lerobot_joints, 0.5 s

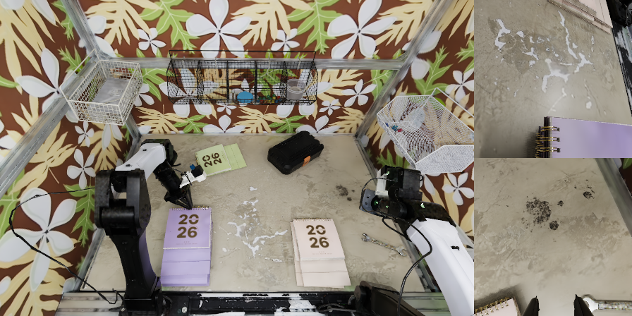R joints -12 61 49 -42 5 7, 276 -371 166, 53 -20 -82, -35 -94 0, 29. L joints 0 119 92 -86 27 88, 301 231 94, -37 -45 -81, -91 -2 42, 12. Camera -45 62 795, 63 0 -78, 0 -100 0
{"right_j1.pos": -11.6, "right_j2.pos": 61.2, "right_j3.pos": 48.7, "right_j4.pos": -42.2, "right_j5.pos": 5.2, "right_j6.pos": 7.1, "right_grip.pos": 30, "left_j1.pos": 0.2, "left_j2.pos": 119.1, "left_j3.pos": 91.6, "left_j4.pos": -86.1, "left_j5.pos": 27.4, "left_j6.pos": 88.5, "left_grip.pos": 13}

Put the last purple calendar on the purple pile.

{"right_j1.pos": -11.6, "right_j2.pos": 61.2, "right_j3.pos": 48.7, "right_j4.pos": -42.2, "right_j5.pos": 5.2, "right_j6.pos": 7.1, "right_grip.pos": 30, "left_j1.pos": -0.4, "left_j2.pos": 124.4, "left_j3.pos": 88.6, "left_j4.pos": -83.7, "left_j5.pos": 24.7, "left_j6.pos": 89.3, "left_grip.pos": 0}
